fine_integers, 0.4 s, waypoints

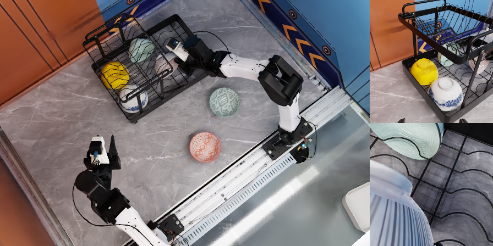R 485 -148 91, 68 23 -70, 37 -93 5, 10. L 328 247 272, 79 -57 -21, -58 -81 1, 41. Camera -53 215 1426, 23 -17 -96, -60 -80 0
48471,-14849,9119,-27539,-5567,-11699,955,32761,24686,27234,20823,-6631,16723,4078

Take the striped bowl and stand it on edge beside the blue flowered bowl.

50550,-10865,8112,-26670,-5725,-12449,0,32780,24721,27212,20849,-6612,16727,4112
